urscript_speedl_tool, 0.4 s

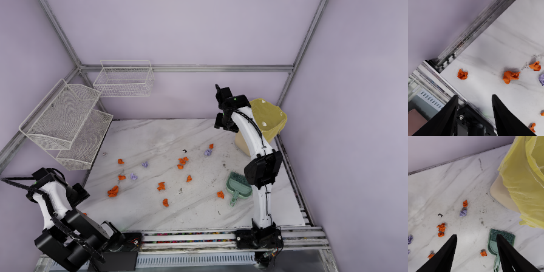R 120 648 579, 4 93 37, 97 5 -23, 63. L -525 777 258, -15 98 13, 65 0 76, 52. Camera 897, 1 78 63, 100 -2 0

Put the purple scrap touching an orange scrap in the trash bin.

speedl(in_tool([-0.056, -0.049, 0.092, -0.05, -0.15, 0.03]), a=5) # right
rq_move(82) # right
speedl(in_tool([0.000, 0.000, 0.000, 0.00, 0.00, 0.00]), a=5) # left
rq_move(112) # left
